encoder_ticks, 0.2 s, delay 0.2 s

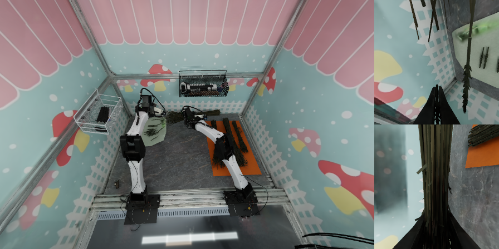R joints 36 141 130 -29 45 108, 577 -46 172, 84 -28 -46, -50 -8 -86, 37. L joints -3 125 120 -35 -5 106, 607 287 223, 77 4 -63, -61 30 -73, 5. Camera -126 55 884, 65 -4 -76, -5 -100 2
2453,3648,3522,1714,2563,3273,37,2010,3466,3419,1651,1996,3253,5

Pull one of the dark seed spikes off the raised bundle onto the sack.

2453,3658,3533,1698,2569,3267,0,2051,3489,3475,1561,2040,3226,0
